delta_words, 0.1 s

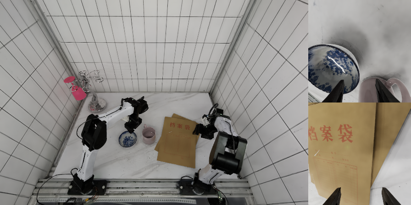R 291 818 414, -31 93 18, 92 34 -18, 60. L -138 816 450, -13 99 -6, 54 13 83, 51. Camera 899, 0 77 64, 100 0 0

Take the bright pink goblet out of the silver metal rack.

R right 0 tipaway 0 open 1 L left 48 up 41 away 5 tipaway 7 cw 5 tipleft 5 open 40
